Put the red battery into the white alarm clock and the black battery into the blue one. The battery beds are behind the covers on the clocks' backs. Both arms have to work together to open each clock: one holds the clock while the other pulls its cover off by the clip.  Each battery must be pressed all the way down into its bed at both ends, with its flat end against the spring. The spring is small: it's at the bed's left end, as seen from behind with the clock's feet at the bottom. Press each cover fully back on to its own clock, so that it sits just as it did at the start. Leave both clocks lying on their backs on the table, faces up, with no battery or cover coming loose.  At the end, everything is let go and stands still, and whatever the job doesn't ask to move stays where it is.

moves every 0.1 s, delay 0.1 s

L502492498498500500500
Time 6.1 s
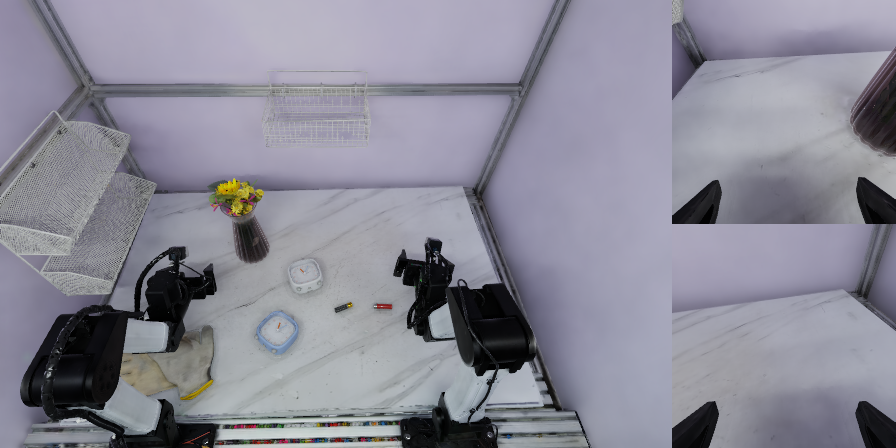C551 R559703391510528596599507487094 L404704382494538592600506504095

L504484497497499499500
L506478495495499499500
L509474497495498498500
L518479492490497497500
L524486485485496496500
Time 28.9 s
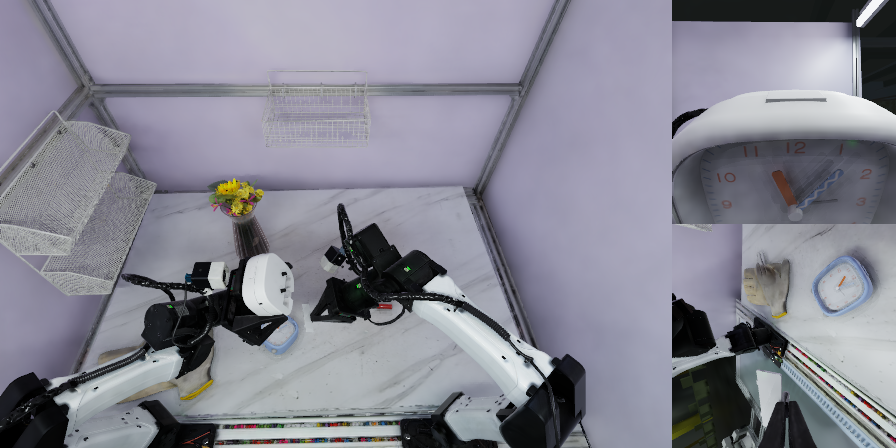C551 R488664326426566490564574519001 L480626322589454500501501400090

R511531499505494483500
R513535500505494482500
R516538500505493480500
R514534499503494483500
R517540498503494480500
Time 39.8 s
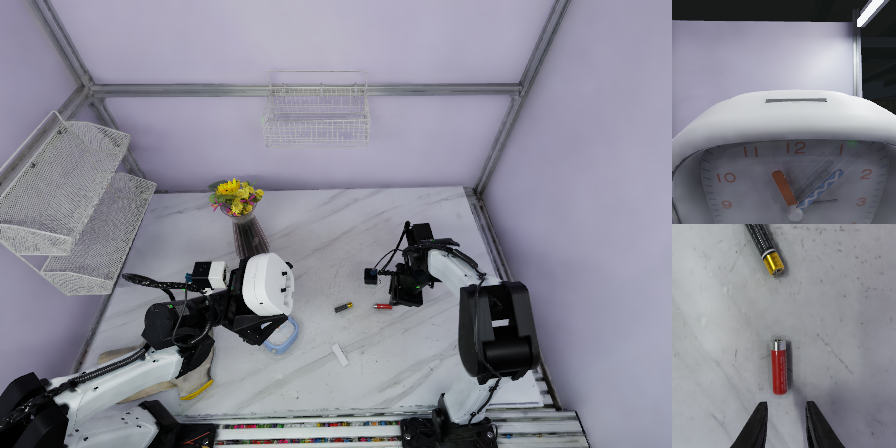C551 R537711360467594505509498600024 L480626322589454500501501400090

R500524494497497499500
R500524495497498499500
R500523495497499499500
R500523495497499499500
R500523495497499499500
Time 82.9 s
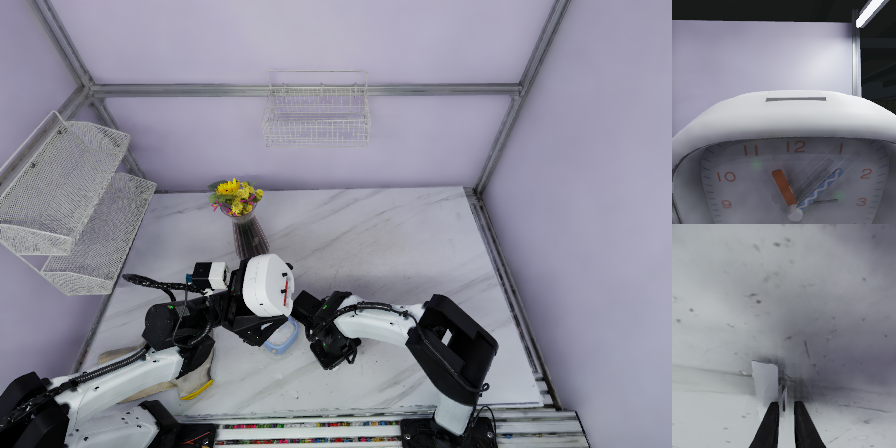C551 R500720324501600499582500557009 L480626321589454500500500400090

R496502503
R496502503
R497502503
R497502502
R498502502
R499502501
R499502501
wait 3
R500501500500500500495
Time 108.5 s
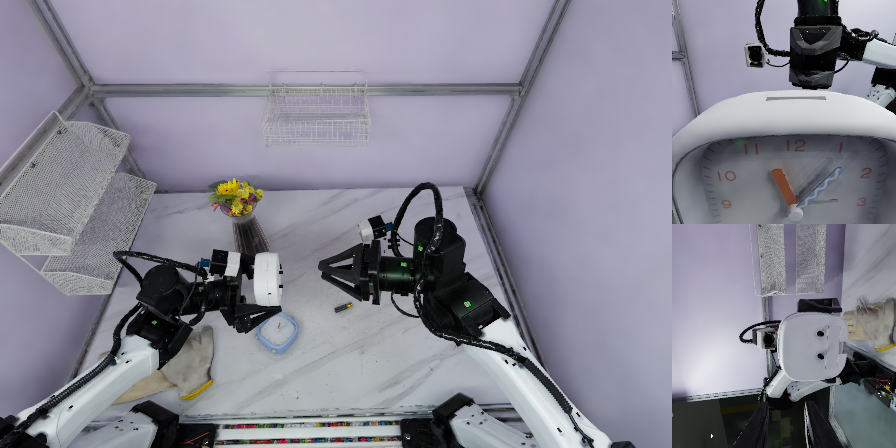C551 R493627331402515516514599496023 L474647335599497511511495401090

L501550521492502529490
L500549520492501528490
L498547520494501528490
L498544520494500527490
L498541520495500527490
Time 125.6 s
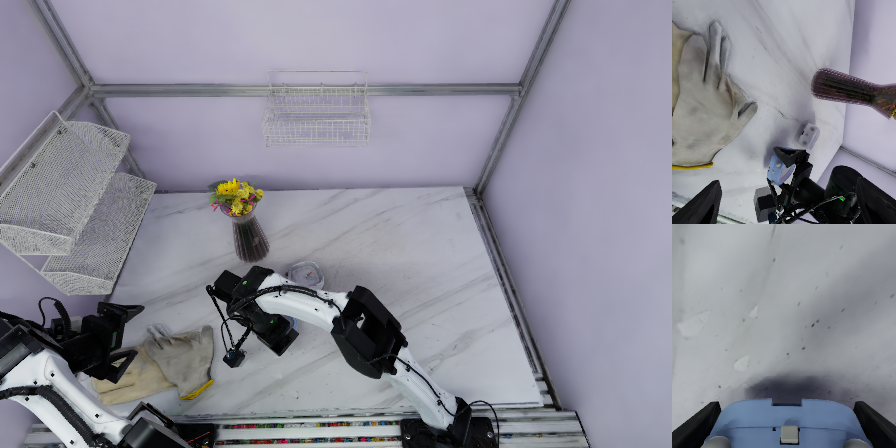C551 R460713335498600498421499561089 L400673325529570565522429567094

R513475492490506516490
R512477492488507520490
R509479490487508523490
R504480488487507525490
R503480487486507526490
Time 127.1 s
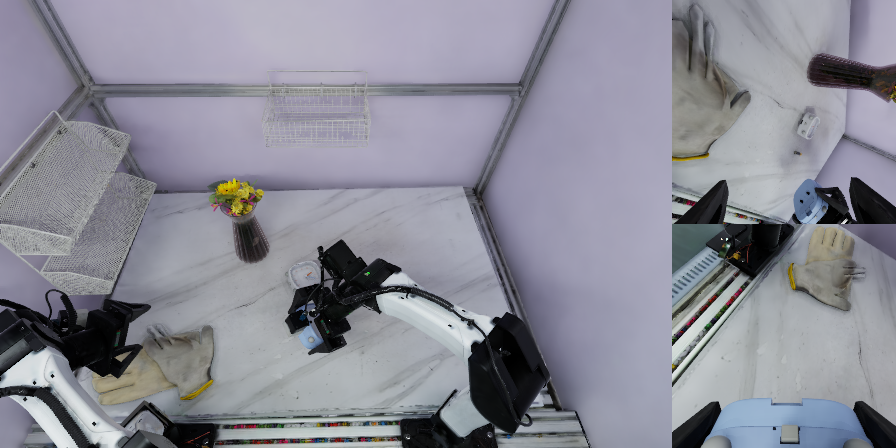C551 R481683326430568479453478586089 L405668325534570563529429564082

R502482491489503521490 L541477494500514497492
R502480492489503521490 L541478495500513497485
R502479492489502521490 L541478495500513497485
R504479491489502521490 L540478497500513498492
R505478491490502521490 L537478499501511499486
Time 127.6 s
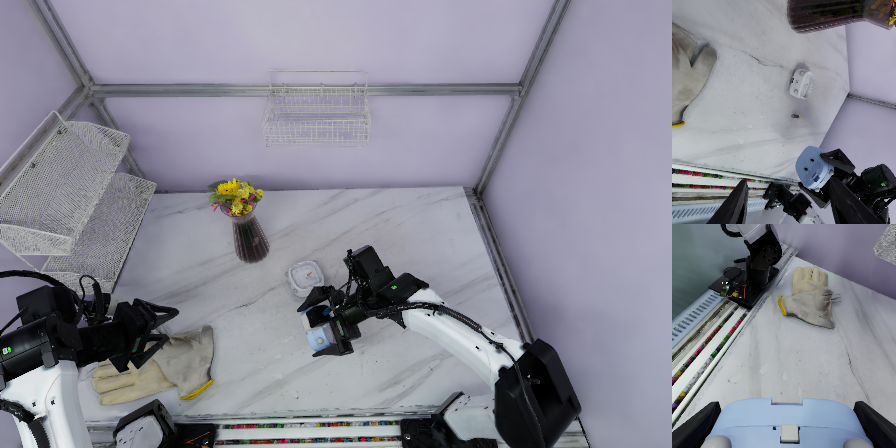C551 R485677324416551480465478591089 L423660322551568552543427553057

R505478491490502521490 L535478501502509500486
R505477492490502521490 L535477503503508500492
R505476492490501521490 L534475505503507500485
R506476493490501520490 L534474508504506500485
R507475492491501520490 L534474510505506499491
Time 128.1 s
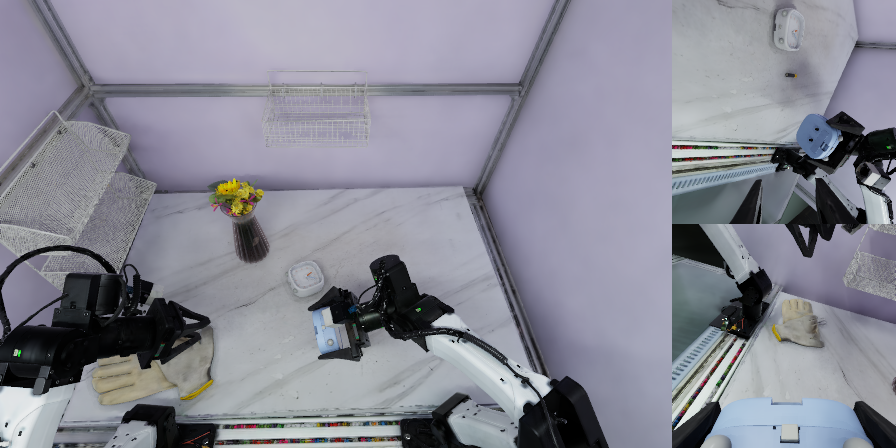C551 R489671321407532483476482595089 L439655318563568537554427542037

R508474492492501520490 L535474510505506499485
R508473492492501520490 L536473509506507498485
R508472493493501520490 L537471508507508498492
R508471493493502520490 L539470507507509497500
R509470493494502520490 L541471506507510497500
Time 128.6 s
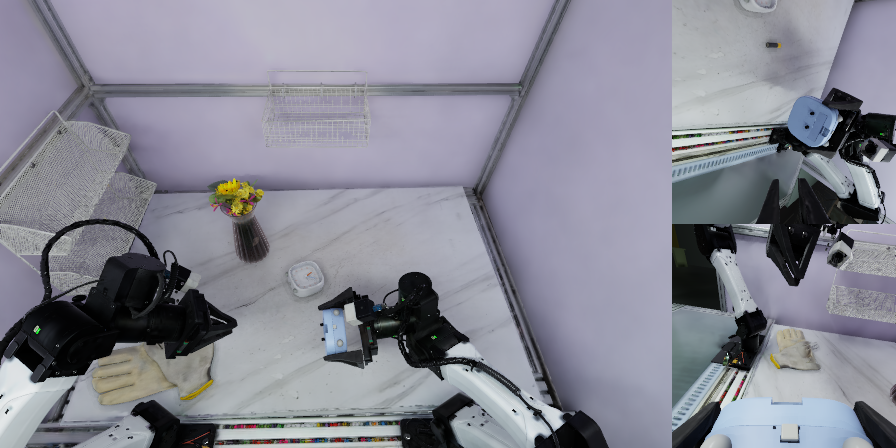C551 R493664319401508488488490599089 L456648316570568524561427529015

R509469493495503519490 L541472505506511497500
R508467493495504520490 L542472504506512496500
R507466493495504520490 L543473503506513496500
R506468495495506520490 L542474501507513496500
R500469497496505516490 L540478499507513495500
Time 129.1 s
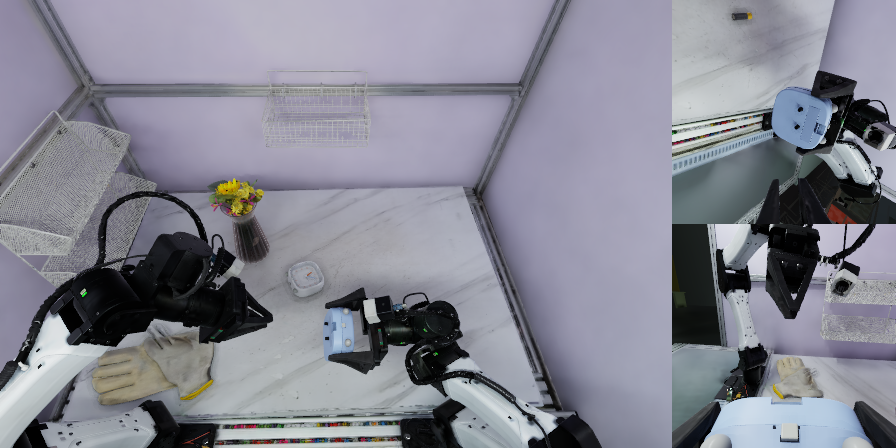C551 R496655316401487493493497600089 L472643316573568510566427517015

R497472498497504513490 L537483500507513495500
R495475501498504510490 L533488500506512496500
R495479504498504508490 L528487500506510495500
R497483505499504506490 L525488500505507495500
R498489506499504505490 L521489500505504495500
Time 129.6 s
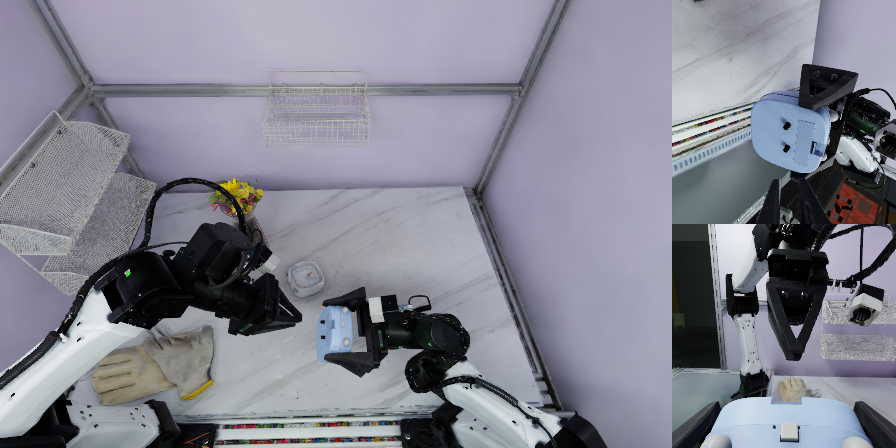C551 R494647314403476495495500600089 L484642315574568501567426506015

R499493506499503504490 L519490501505503495500
R499495505499502503490 L517491502505502495500
R499495504500502503490 L516492504504500496500
R499495504500502503490 L516494504504500497500
R499496503500502503490 L516496504503499497500
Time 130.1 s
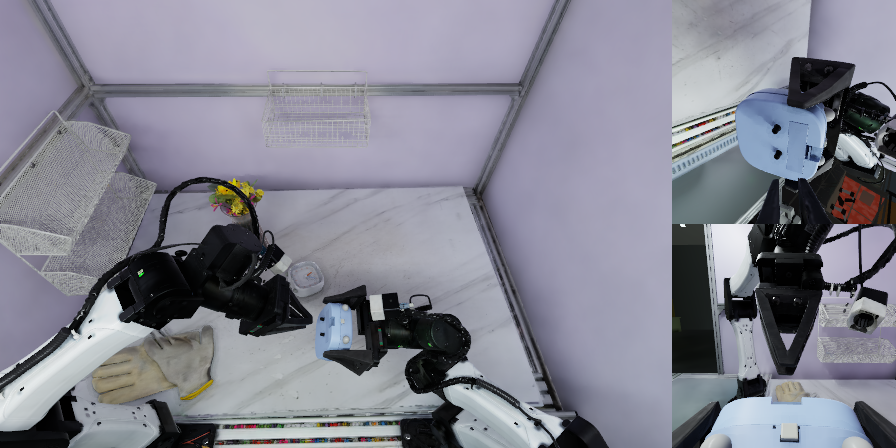C551 R494646315403475497497501600089 L488641314575566499566425502015

R499496502 L514496505503499497500
R500496501 L511494505503498497500
R501497500 L509496505503498498500
L508497504502498499500
L507497504
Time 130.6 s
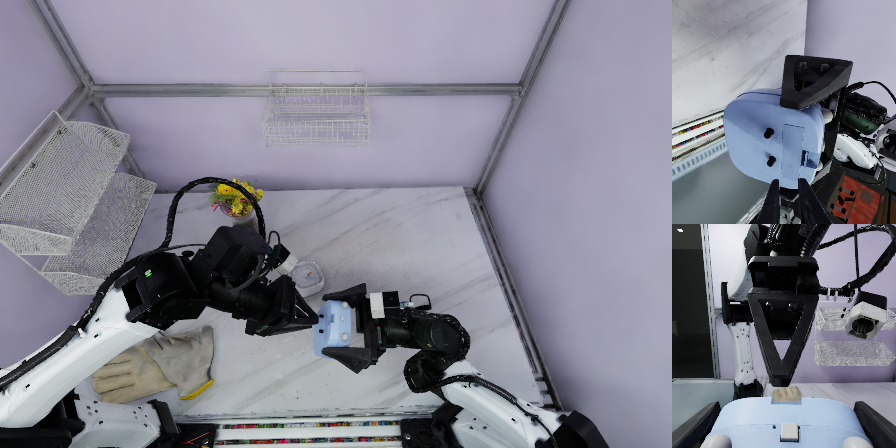C551 R494645316404473499498501600089 L490641315576565499565424502015

L507497504
L506496504502499498500
L505495503502499498500
L504495503
L503496501
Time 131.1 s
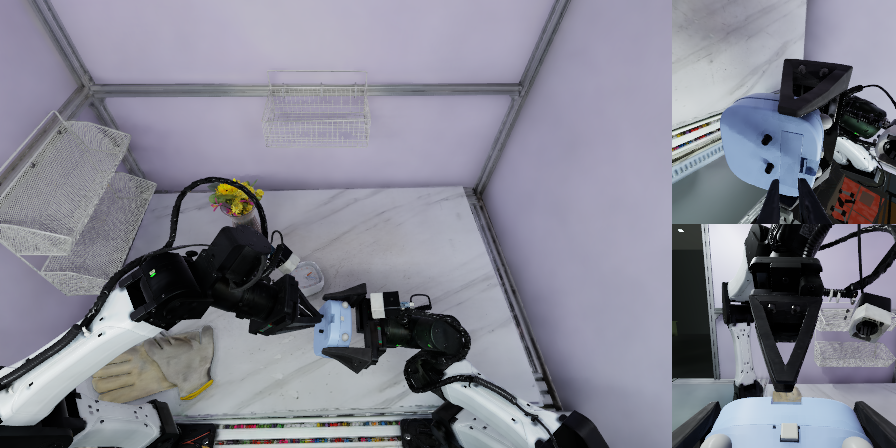C551 R494645315404472499498501600089 L492641315576565501565424502015

L501497501
L500497500
L500497500
L500498500
hold
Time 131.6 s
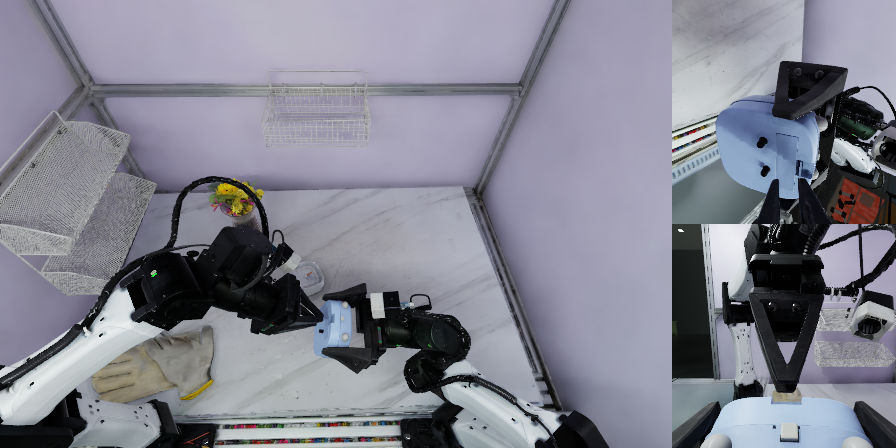C551 R494645315404472499498501600089 L492641316577564501564423501015

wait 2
L502500500500501500500
L505500500501503499500
L508500500501504498500
L509501499501505498500
L507500498501505498500
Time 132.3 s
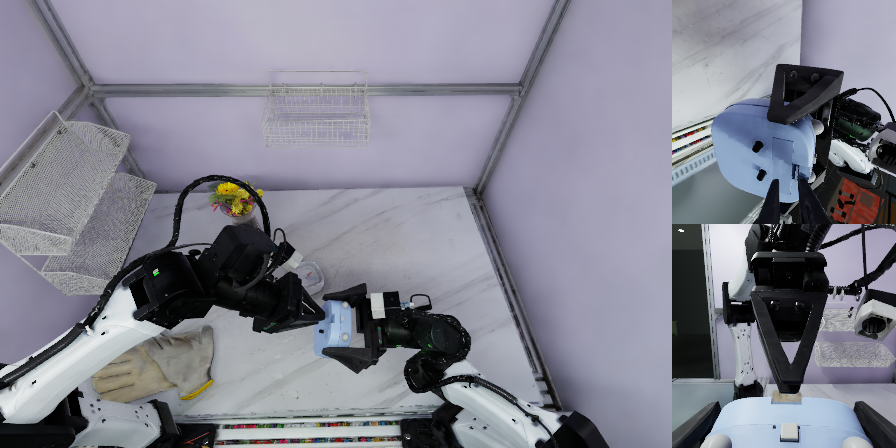C551 R494645315404472499498501600089 L493641316577564501564423501015

L505500497500504499500
L503499497500504499500
L502499497500503499500
L502500496500503499500
L501500497501503500500
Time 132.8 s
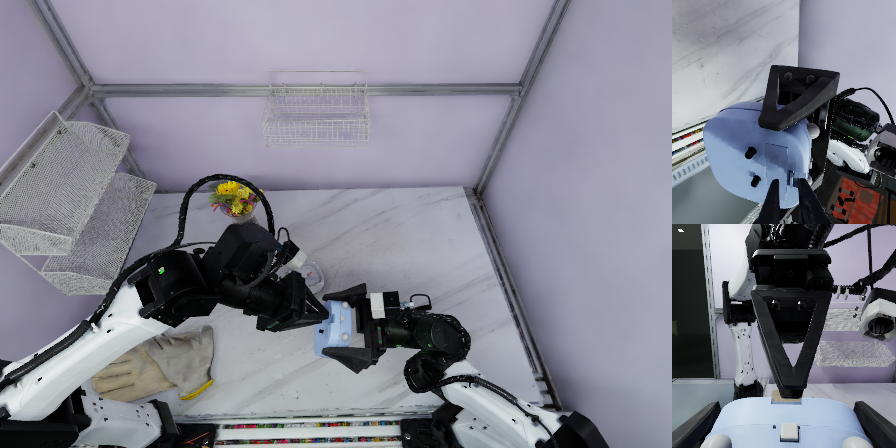C551 R494645315404473499498501600089 L495641316578563500563422500015

L501500497
L501501497
L500501498
hold
hold
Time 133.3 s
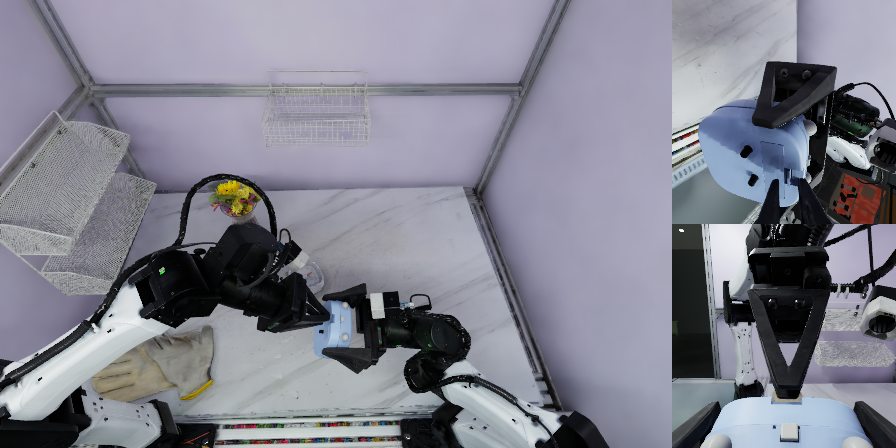C551 R494645315404473498498501600089 L495640316578563499563422497015

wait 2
L502503500
L504504500499501501500
L505505500
L504503500
L502500499
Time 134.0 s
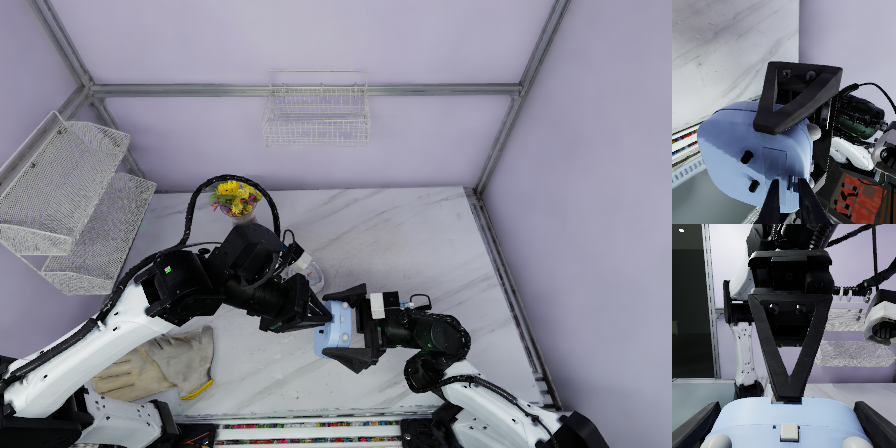C551 R494645315404473499498501600089 L496642316577564498564423498015

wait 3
L501498500
L502497500501500498500
L502497500501500498495
L501498500500500499495
L500499500500500499495
L500500500500500500495
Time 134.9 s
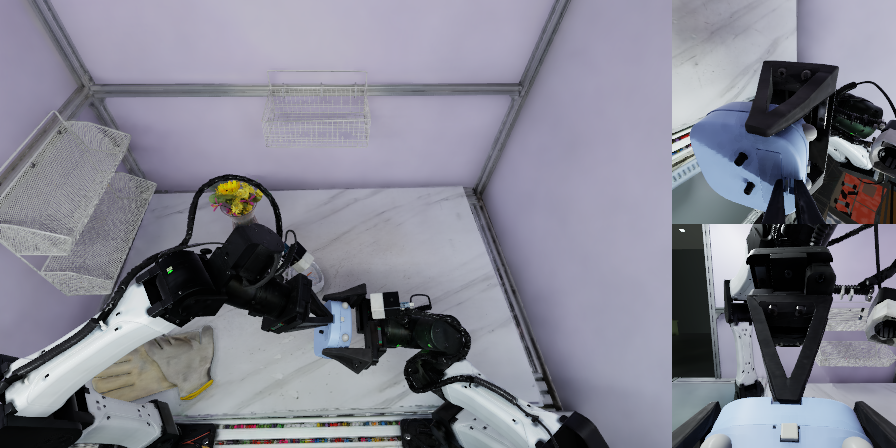C551 R494645315404473498498501600089 L497641315578563498563422497009

L500500500500500500495
hold
R499502501
R499502501
R499502501
R499502501
R499502501
R499502501
hold
hold
R500502501
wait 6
L495497500
L489494500
L483492500
